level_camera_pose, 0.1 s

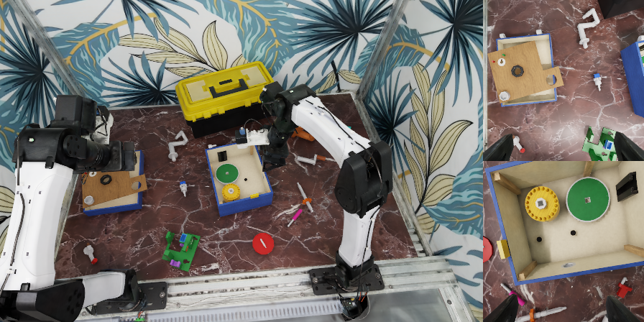R 60 711 476, -31 95 -7, -5 6 100, 81. L -323 583 387, -3 89 46, 100 -1 7, 94. Camera 882, -1 84 55, 100 1 0
R515678369469595493495506600081 L419646347497589546600499507094

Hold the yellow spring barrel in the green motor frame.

R503688366465591477455505589080
